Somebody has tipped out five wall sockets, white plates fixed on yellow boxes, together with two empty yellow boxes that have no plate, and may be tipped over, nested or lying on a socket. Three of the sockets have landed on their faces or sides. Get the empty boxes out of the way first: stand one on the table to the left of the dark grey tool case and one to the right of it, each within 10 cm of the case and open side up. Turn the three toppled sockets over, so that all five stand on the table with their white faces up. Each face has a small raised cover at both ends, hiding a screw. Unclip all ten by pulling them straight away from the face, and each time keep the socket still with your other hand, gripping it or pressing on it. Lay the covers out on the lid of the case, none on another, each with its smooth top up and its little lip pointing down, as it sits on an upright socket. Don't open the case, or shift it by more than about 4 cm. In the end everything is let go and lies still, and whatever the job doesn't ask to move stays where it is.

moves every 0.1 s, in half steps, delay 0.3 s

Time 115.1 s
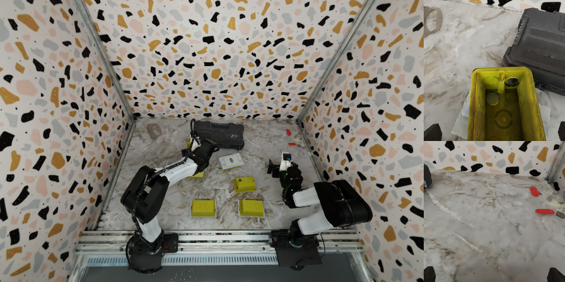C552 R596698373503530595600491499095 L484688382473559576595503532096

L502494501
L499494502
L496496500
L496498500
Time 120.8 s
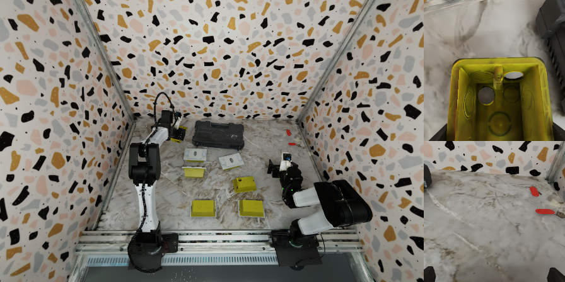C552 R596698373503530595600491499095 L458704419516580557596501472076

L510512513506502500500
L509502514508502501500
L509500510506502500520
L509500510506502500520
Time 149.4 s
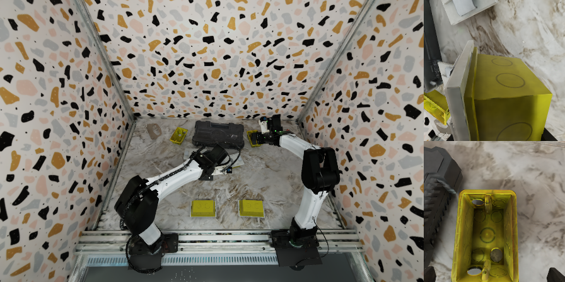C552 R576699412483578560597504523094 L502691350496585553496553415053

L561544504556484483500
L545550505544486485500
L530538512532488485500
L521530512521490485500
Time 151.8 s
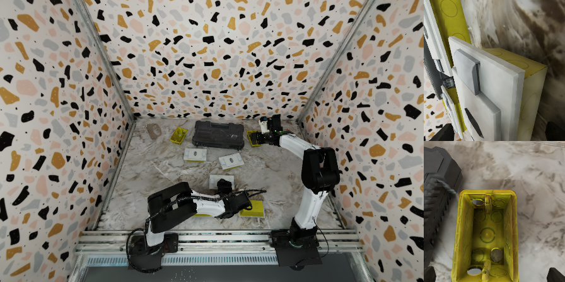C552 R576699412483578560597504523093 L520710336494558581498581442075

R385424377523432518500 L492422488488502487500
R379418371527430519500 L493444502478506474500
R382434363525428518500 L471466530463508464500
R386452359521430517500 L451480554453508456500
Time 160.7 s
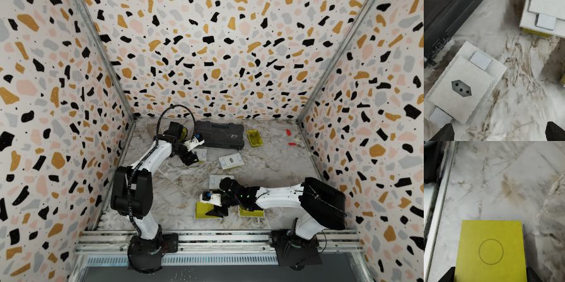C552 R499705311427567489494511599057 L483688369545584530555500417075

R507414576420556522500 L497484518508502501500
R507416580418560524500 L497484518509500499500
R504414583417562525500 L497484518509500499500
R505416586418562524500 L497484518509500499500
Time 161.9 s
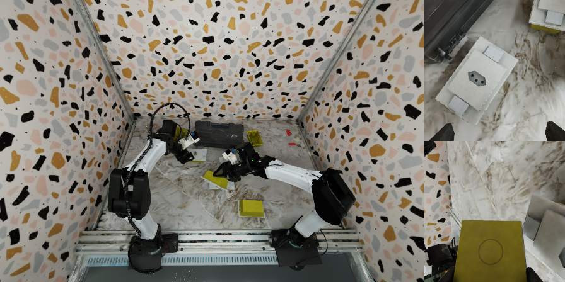C552 R511689343416554496554584503057 L479685371545583533555503417080

R520428587422560519500 L567442483577554457500
R519428589426558518500 L567436483582556455500
R515434588441550520500 L561444481579554458500
R510440583455542521500 L556452479574550460500
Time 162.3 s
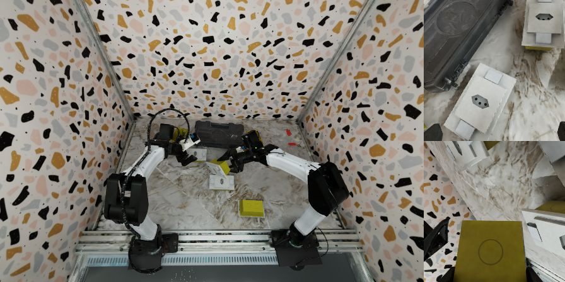C552 R516685357416554503545573449057 L483682371560568542544516412095

R502472565479528522500 L557464480563542467500
R496498554496516520500 L560476478552534471500
R494512538509506516500 L572504487533520483500
R493518529517502511500 L582532493512510492500
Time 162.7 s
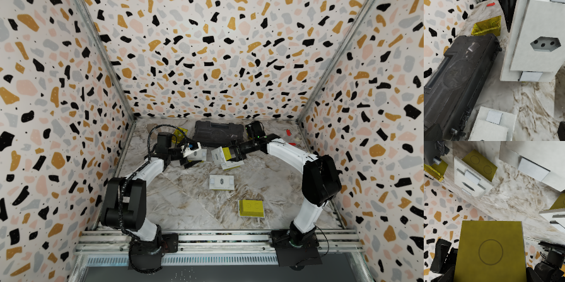C552 R520683369417555509524550417057 L490679368580540545529539413095

R494496526521500512500 L578534494500506496500
R491472529525500514500 L560532495494502498500
R489458532526498515500 L531524497494498500500
R490456531525498514500 L516520498494498500500
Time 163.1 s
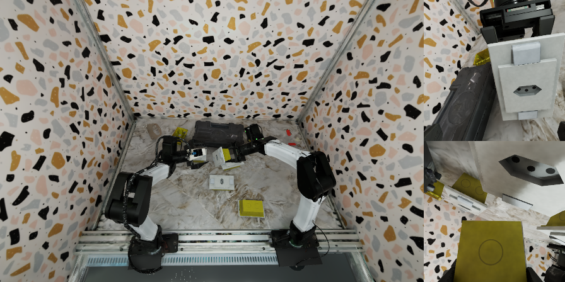C552 R521692371418556508520542411057 L500679367588526541523552418095

R491458529523498513500 L508518497494498500500
R491458529523498513500 L506518496492498499500
R492458527523498513500 L507520494492500499500
R493462523520498510500 L507520494492500499500
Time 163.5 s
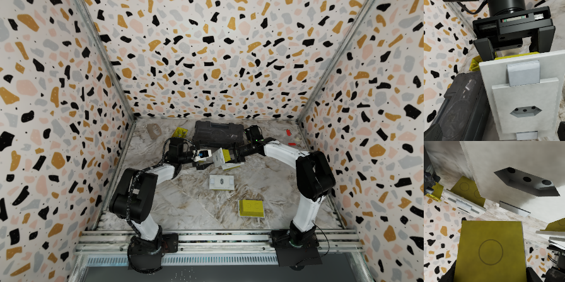C552 R521693371418556509519543412057 L505680367588525540522553418095

R493466517516498508500 L507520494492500499500
R493472508512498507500 L505516493494500500500
R494474504510498506500 L501510496
R497478503507498505500
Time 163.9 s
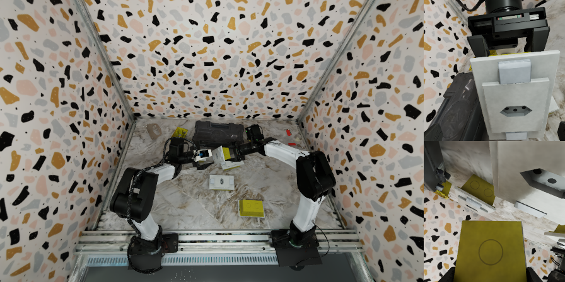C552 R521691374416553512518547414057 L506681367588525540523552418095

R500484500
R501488498
R500494500
hold
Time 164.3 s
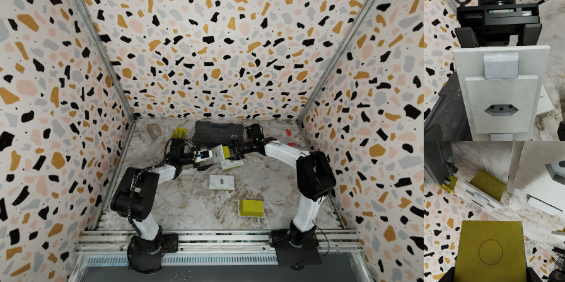C552 R520689375415551514517551416057 L506682367588526540523550417095

hold
hold
hold
L513492511505498498500
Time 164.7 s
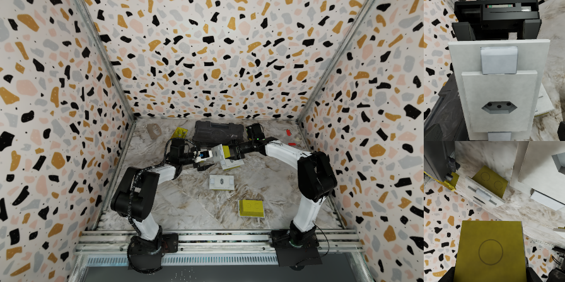C552 R520688375414550514517552416057 L506682367588526540523550417095

L525486523509498493500
L543490528510498491500
L552490531511500489500
L548486530510500491500
L541482527510502491500
L526482517507500494500
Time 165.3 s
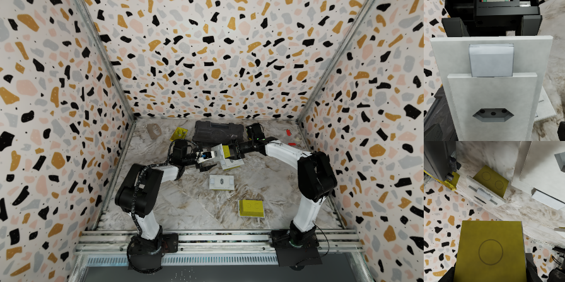C552 R520687375414550514517553417057 L510685368588525539523549416095

L513484511504500495500
L507482509
L505482509
L505484509505500498494
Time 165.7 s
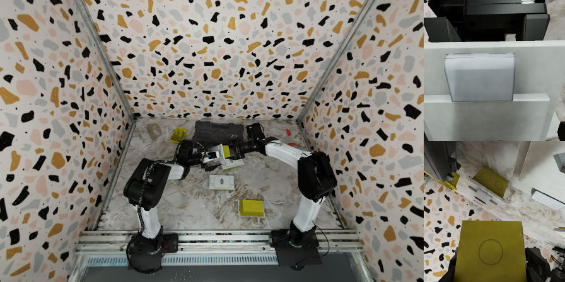C552 R520687375414550514517552417057 L516687369589523538523549416095

L505484509505500498494
L505484509505500498488
L506486507503500497488
L507486505503502499488
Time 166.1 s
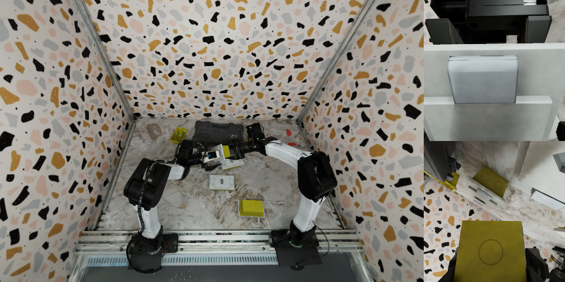C552 R520687375414550514517552416057 L516687370589522539524549416091

L506490502503502499488
L504492500503502499488
L504492500503502499494
L504492500503502499494
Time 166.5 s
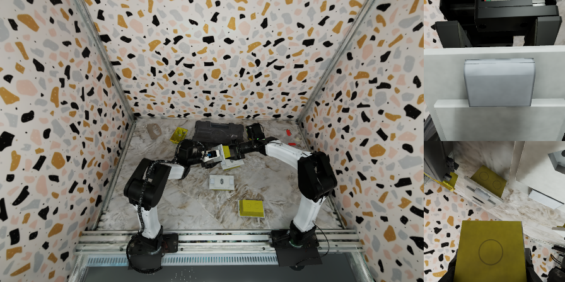C552 R520688374414550513517551416057 L516686371589522540525550417077

L504492500503502499494
L503494499503502499504
L503494499
L503494499
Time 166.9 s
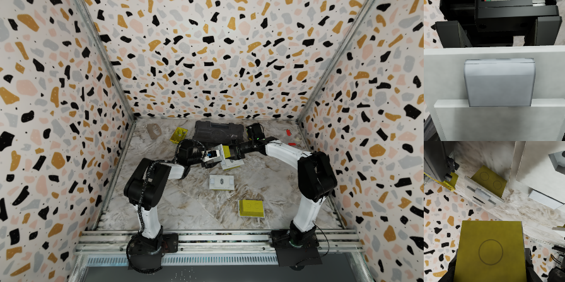C552 R520688375414550513517552416057 L516686371589521540525550417077

L503494499
L503494499
L503494499
L503494499
L503494499
L503494497
L503494499
R501502503501502498522 L503494499
R501502503501502498522 L503494499
R502502501500500500514
R502504494 L487510506497494503500
R521496478493496497500 L468526488485494511500
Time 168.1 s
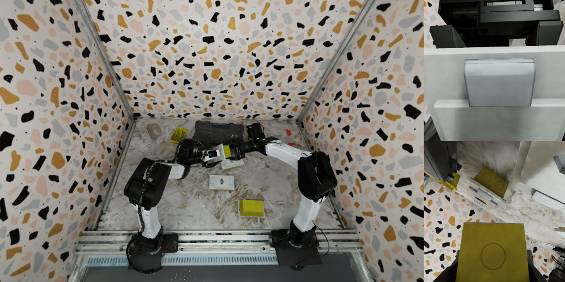C552 R520687376414550515516553417070 L517685370590520538524551417077

R538486463489492496500 L453540467474496518500
R557472460498488495500 L450530457469492531500
R568456464509486499500 L455516455468488539500
R556460462537472499500 L465506452469488546500
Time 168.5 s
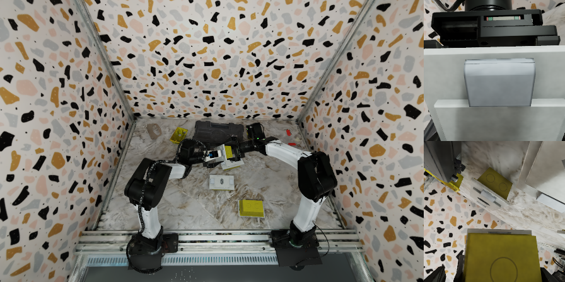C552 R520687376415550515516553417077 L518685369591521537522550416077

R540478453558460499500 L467502453470488548500
R530510428573446494507 L468510440468488554500
R532528414581438491507 L465520426464486559500
R535528411587434491500 L454538403460484568500
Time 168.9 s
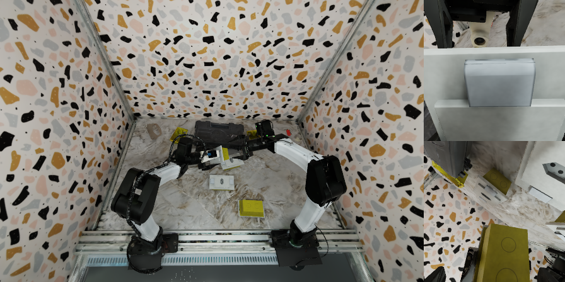C552 R529681374415550517521562424077 L513681364585536537519545413077

R538520414593432493500 L445548384457480578500
R537520411593432493500 L434560356453478587500
R536524407591432493500 L428564339453476593500
R536530402589432492500 L428570332452476595500
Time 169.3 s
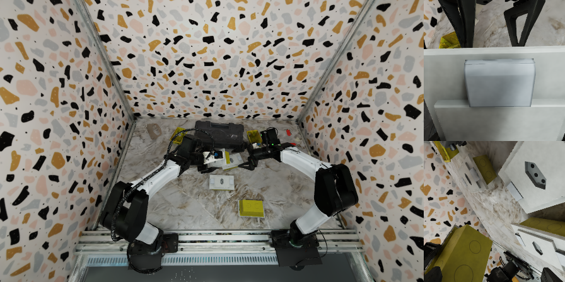C552 R535685363414550511541581459084 L512678354573559535513538408077

R537532401585430492500 L429572337453476598500
R539532401585430492500 L436586363457478593500
R539534399582430493500 L446600386462480591500
R540536393580430493500 L449616418467484579500
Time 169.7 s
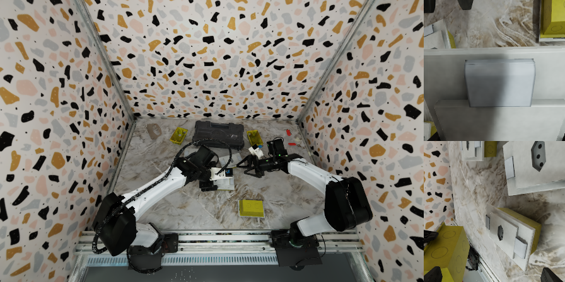C552 R541688350414550507551585511084 L511683331545586522503523403077

R537536390580430493500 L453612439474488565500
R537536390578428492500 L463590473488492541500
R535536389576428493500 L475578492498494523500
R537536390571432494500 L468566494499496519500
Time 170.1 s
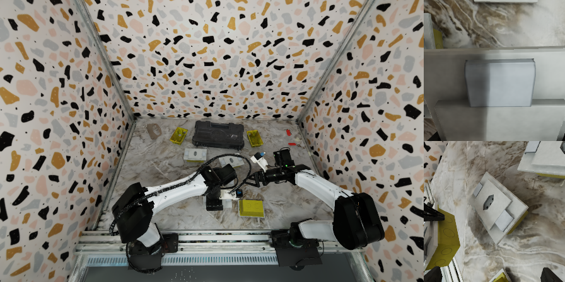C552 R547692338415553504544566560084 L512697313512599505500505400077

R536538387567434494500 L458562488498498521500
R529534398555442498500 L459542488498498521500
R524530406543450500500 L462526492499500519500
R515524429525466501500 L464518492497500518518
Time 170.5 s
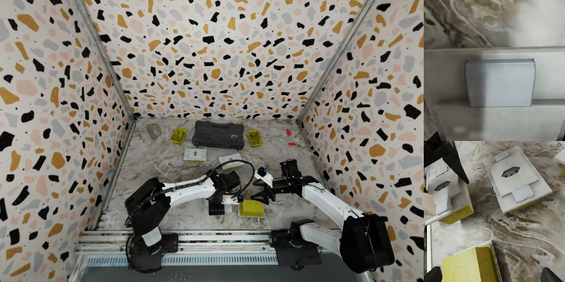C552 R553696326418558502523529593084 L513707312506600503502503400077

R509518445512478503500 L462518492496500520518
R502514458500486506500 L461518491496500520512
R498512463489492506500 L459518490496500520500
R498512463483494506500 L445498481492500525500
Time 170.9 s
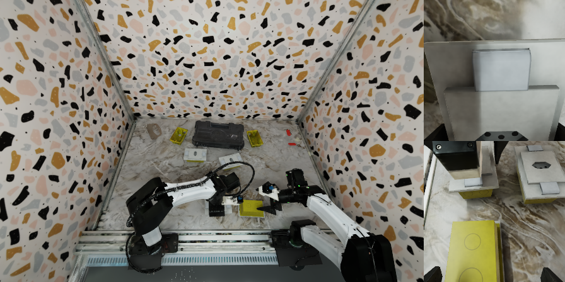C552 R557699319421561504504500600084 L513709312507600504502504400088

R495510464482496508500 L431478473489500532500
R495510464480496507500 L435450474491500529500
R495510468481498505500 L447426481493500523500
R498504478486498503500 L471430493499500513500
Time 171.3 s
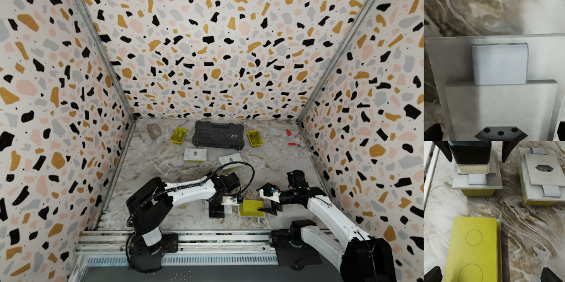C552 R558699318421561504501494600084 L512709312505600503502503400094

R499502487492498503500 L483444500502500505500
R499502491 L479472498501500509500
L471488493499500513500
L469492492499500513500
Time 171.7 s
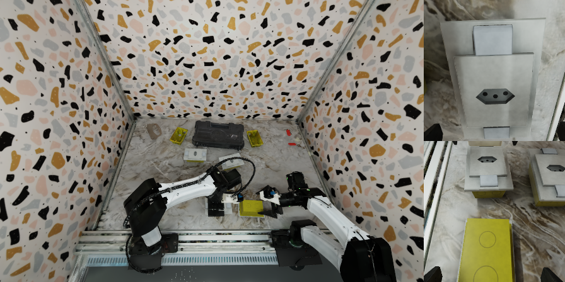C552 R557700314419559500499500600084 L511700311502600502502502400094

L469494492499500513500
L471494493499500513500
L471494493497500512500
L473494492498500510500
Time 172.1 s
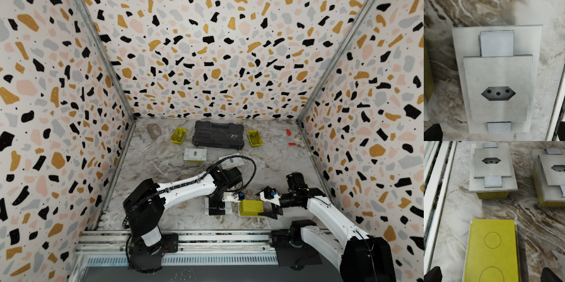C552 R557700313419558498499501600084 L512698312503600503502503400094

L481494495500500506500
L488494497
L494498500
hold
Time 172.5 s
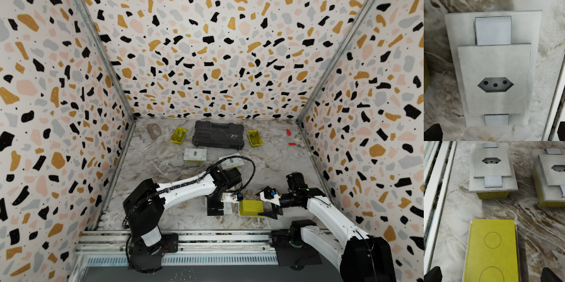C552 R557700313419558498499501600084 L509698311499600502502502400094

hold
hold
hold
R496514520508504497500
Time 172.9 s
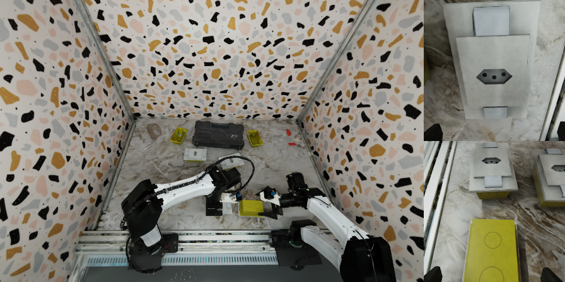C552 R557700313419558498499501600084 L508697311498600503502503400094

R492526538513508494500
R484540535511508494500
R479546531509506495500
R483542515504504495500
R487536506500502496500
R490516503501502498500
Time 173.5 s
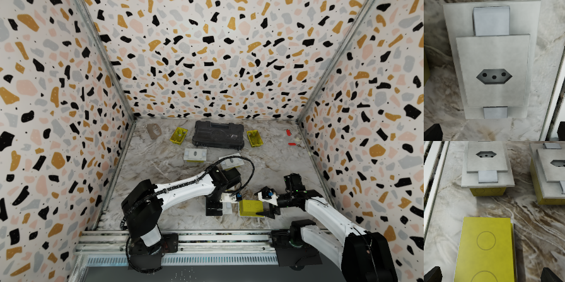C552 R556705315419559500499499600084 L508697311498600503502503400094

R493500502501502503500
R496494505
R498494506
R498496506502502501494
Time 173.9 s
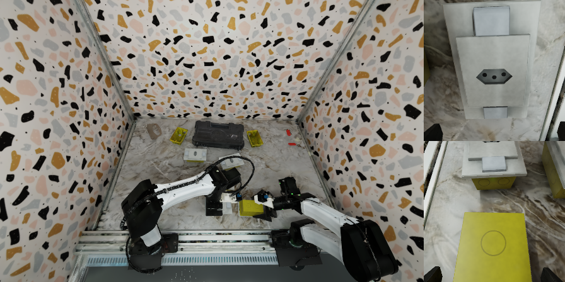C552 R554711313419559497499503600084 L508697311498600503502503400094

R498496506502502501494
R497496503502502501488
R497496503502502501488
R499496504502500501488
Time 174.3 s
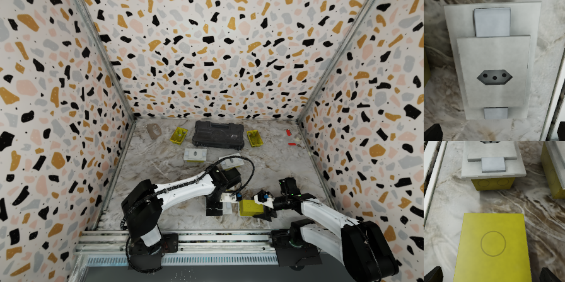C552 R554710313419559497499503600080 L508697311498600503502503400094

R499498504500500500488
R499500502500500500488
R499498502500500500488
R499498502500500500488
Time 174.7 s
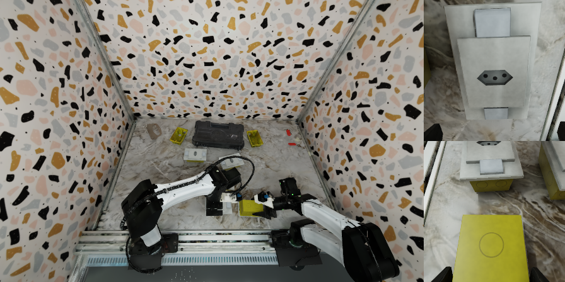C552 R554710314419558498500503600063 L508697311498600503502503400094

R499498502500500500494
R499498502501500498494
R499498502501500498494
R499498502501500498504
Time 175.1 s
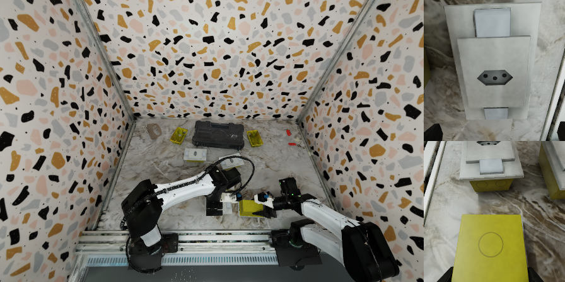C552 R554710314419558498500503600058 L508697311498600503502503400094

R500498504
R500498504
R500498504
R500498504
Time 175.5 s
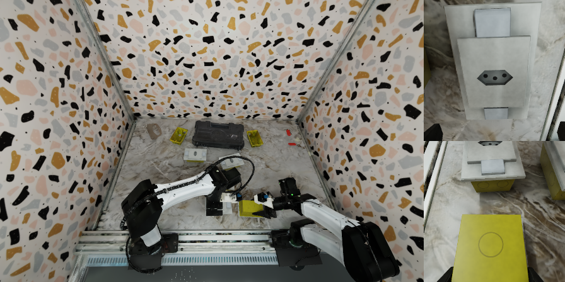C552 R553710313419558498500503600058 L508697311498600503502503400094

hold
hold
hold
hold
hold
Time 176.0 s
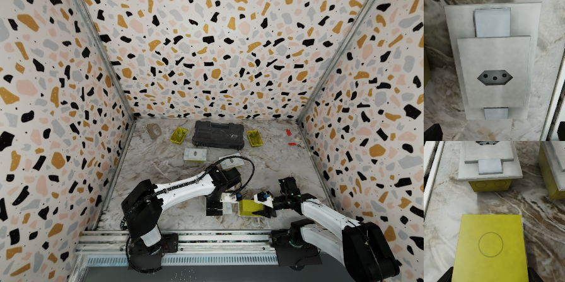C552 R553710314419559499500503600058 L508697311498600503502503400094

R505482483489500500500 L479496494497500503500
R506462468480500496500 L459492490495502507500
R506422472481502499500 L442478488495502507500
R504396478483504500500 L434458493
R497404501473516502500 L446452496501500498500
R488422521462526504500 L458458498503500497500
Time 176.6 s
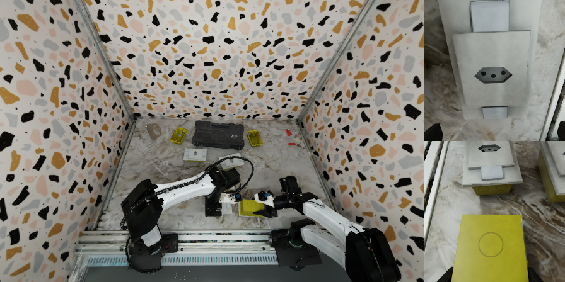C552 R554705314420559498500504600058 L506698311496600502502502400094

R474452550441542509500 L475472497
R461468573427552512500 L488480497501502498500
R455476588415562514500 L493484497
R452472595413566513500 L496484499
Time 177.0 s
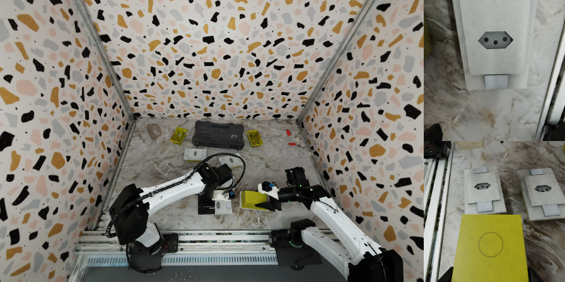C552 R552688317418558501507510599058 L500692311498600502503502400094

R451468597413566513500 L521484523509508478500
R451464597415566514500 L545482545515514456500
R452468595413566513500 L556468587530520430500
R453472593411568514500 L564454615542524414500
